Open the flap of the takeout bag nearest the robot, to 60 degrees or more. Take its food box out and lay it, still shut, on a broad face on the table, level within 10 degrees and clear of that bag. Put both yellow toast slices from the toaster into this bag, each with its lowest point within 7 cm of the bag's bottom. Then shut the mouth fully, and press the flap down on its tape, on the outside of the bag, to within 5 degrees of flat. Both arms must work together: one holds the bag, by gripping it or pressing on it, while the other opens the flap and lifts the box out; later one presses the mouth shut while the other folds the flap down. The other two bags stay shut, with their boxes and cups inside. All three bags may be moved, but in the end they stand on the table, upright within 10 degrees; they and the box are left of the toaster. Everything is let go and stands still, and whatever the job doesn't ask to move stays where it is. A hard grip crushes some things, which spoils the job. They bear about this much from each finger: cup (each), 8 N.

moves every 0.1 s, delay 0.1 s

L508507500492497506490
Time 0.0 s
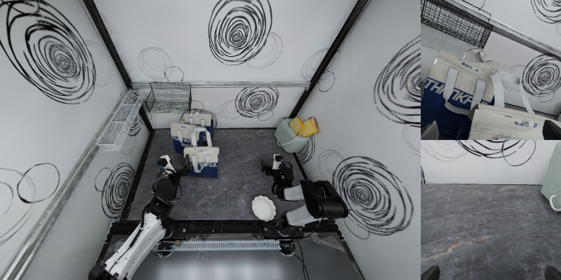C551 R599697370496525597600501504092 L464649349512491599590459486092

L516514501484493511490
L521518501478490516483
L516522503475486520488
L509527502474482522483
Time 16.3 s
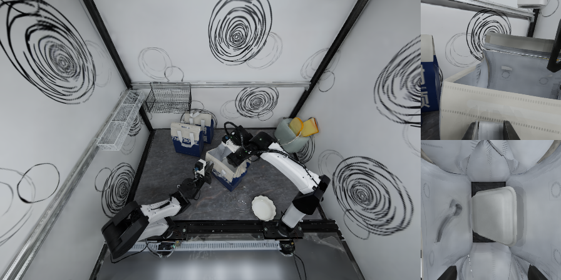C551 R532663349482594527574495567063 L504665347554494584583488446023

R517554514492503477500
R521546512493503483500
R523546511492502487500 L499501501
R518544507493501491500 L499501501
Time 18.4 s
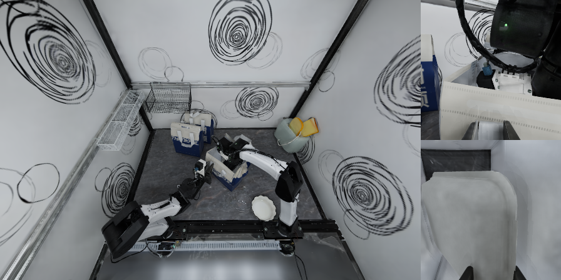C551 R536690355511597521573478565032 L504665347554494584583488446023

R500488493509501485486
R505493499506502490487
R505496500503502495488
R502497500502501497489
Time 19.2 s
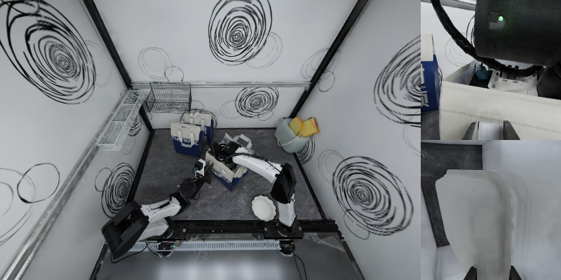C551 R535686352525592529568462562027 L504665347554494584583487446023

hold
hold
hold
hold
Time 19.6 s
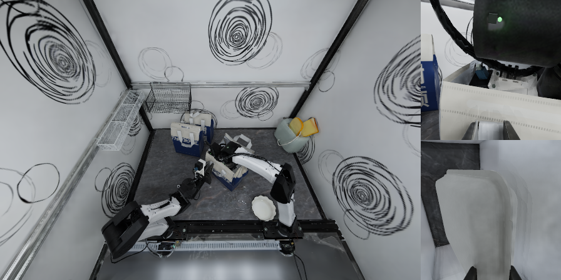C551 R535686353526592530568461562027 L504665347554494584583487446023

R500501500500500501540
R500503501500500501540
R502506502496500506526
R503510503491500510500
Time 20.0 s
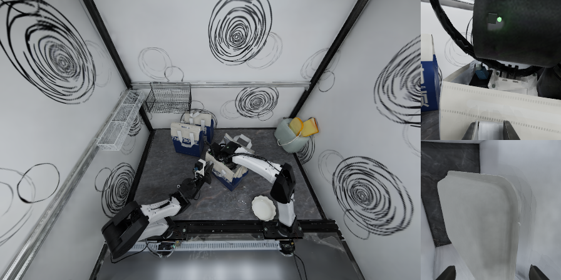C551 R535686352526592529568461562066 L504665347554494584583487446023

R503517502486499515500
R501519501485499518500
R499520500485499520500
R497522499484499521500
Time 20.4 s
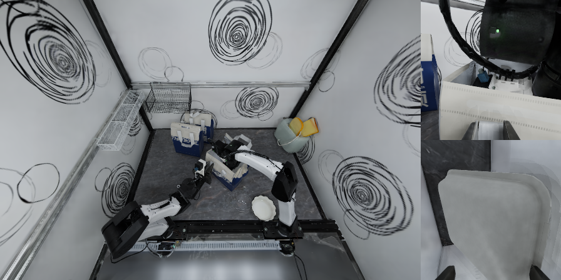C551 R536691353517597519572475565066 L504665347554494584583487445023

R496514499489499517500
R495513497491498512500 L499499501
R496514497493498507462 L499499501
R496516497494498505462 L499499501
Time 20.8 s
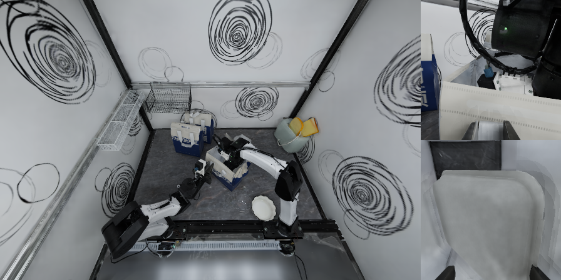C551 R537691354507599513575486565057 L504665347554494584583487445023

R492516493493497507479 L498499501
R487518487491496507500 L498499501
R485503484492496508500 L498499501
R484488482492496509500
R482474480492496510500
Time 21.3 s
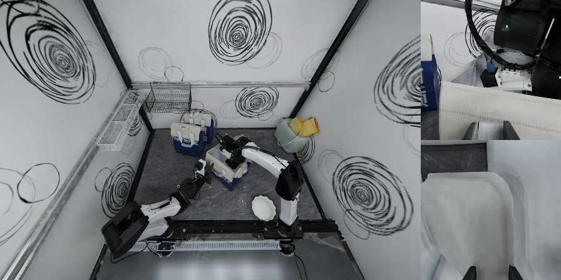C551 R538691356506599514576487564028 L504665347554494584583487445023

R483461480494496509500
R492470486496498506500
R500485489495499503500
R503497491495500502500
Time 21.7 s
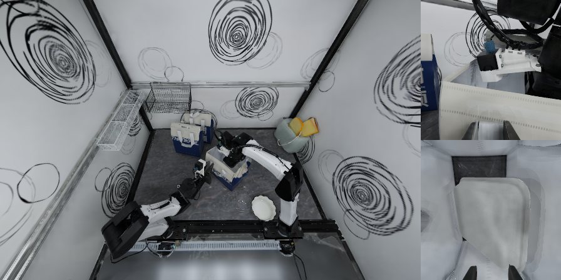C551 R533681353498599512574493567028 L504665347554494584583487446023

R503499492496500501500
R502498494497500502500
R502498495497500502500
R502498496
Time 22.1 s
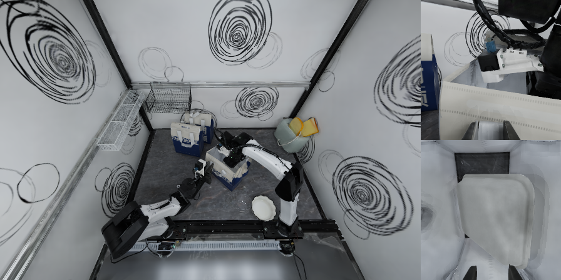C551 R533681352498599510574494567028 L504665347554494584583487446023

R502498497
R502498498
R502498499
R502498500
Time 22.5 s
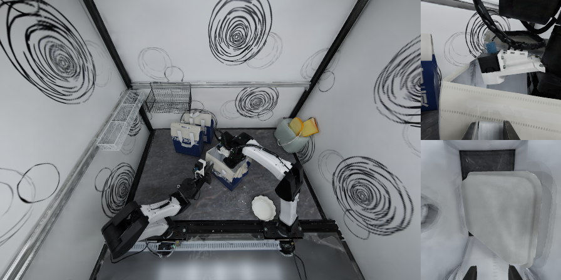C551 R533682351497600508574497567028 L504665347554494584583487445023

R502498500
R502498500
R502498500
R502498500
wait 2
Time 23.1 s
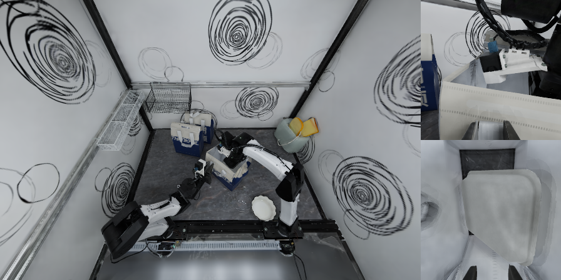C551 R533681350497600508574497567028 L504665347554494584583487445023

hold
hold
R503501505503500496522
R507501509506500493522
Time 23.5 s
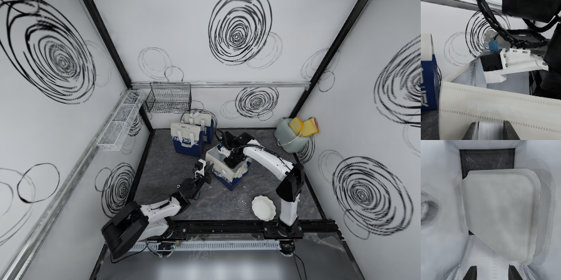C551 R533681350497600508574497567038 L504665347554494584583487445023

R510504512506500491527
R512508515507500490515
R512518515504500491508
R511527515502500493500
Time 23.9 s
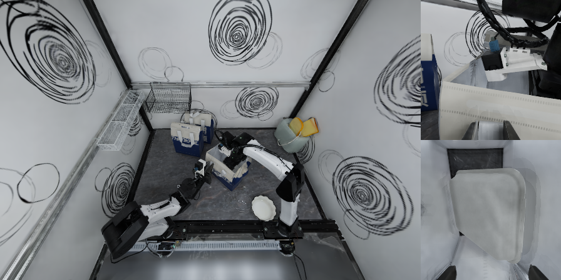C551 R537682353504599513573489567064 L504665347554494584583487445023

R507531513501500495500
R501531511502500497500
R496529508
R494529507
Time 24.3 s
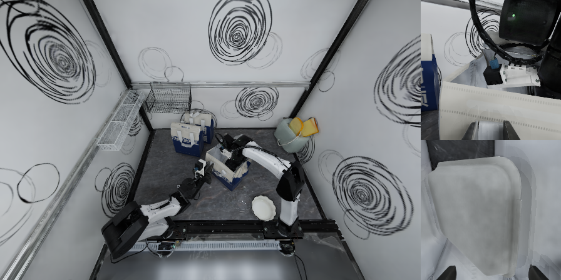C551 R539689354507599512573487567064 L504665347554494584583487445023

R494520507
R495513507
R496507506
R497507505
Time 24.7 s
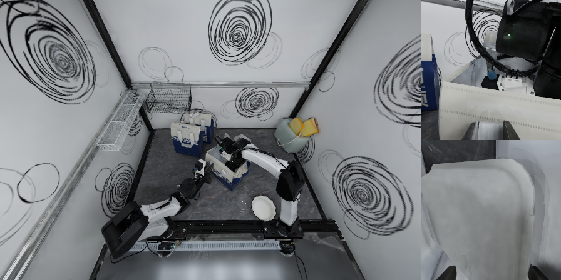C551 R539693354507599513573486567064 L504665347554494584583487445023

R498508504501500498460
R499508504500501498460
R499508503500500499470
R497509501499500499477
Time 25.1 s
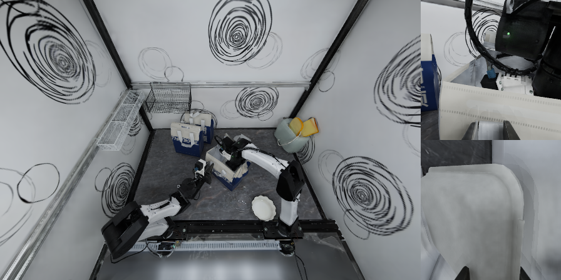C551 R539693355507599515573485566039 L504665347554494584583487445023

R497509501499500499477
R497509501499500499477
R495496499505500493490
R493483497510500487490
R491477495515501482490
